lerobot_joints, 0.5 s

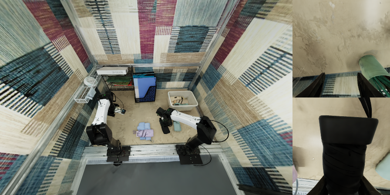R joints 44 91 62 -60 0 32, 194 -116 69, -1 0 -100, 21 -98 0, 47. L joints 8 88 86 -83 0 112, 282 344 185, 6 2 -100, -97 24 -6, 60. Camera -112 59 889, 63 -1 -78, -2 -100 -1
{"right_j1.pos": 44.4, "right_j2.pos": 91.4, "right_j3.pos": 61.9, "right_j4.pos": -60.3, "right_j5.pos": 0.1, "right_j6.pos": 32.2, "right_grip.pos": 53, "left_j1.pos": 7.8, "left_j2.pos": 88.5, "left_j3.pos": 86.0, "left_j4.pos": -82.5, "left_j5.pos": -0.1, "left_j6.pos": 112.1, "left_grip.pos": 67}

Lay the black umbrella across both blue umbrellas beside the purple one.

{"right_j1.pos": 51.6, "right_j2.pos": 97.7, "right_j3.pos": 77.6, "right_j4.pos": -70.4, "right_j5.pos": 0.5, "right_j6.pos": 18.7, "right_grip.pos": 39, "left_j1.pos": 7.8, "left_j2.pos": 88.5, "left_j3.pos": 86.0, "left_j4.pos": -82.5, "left_j5.pos": -0.1, "left_j6.pos": 112.1, "left_grip.pos": 67}
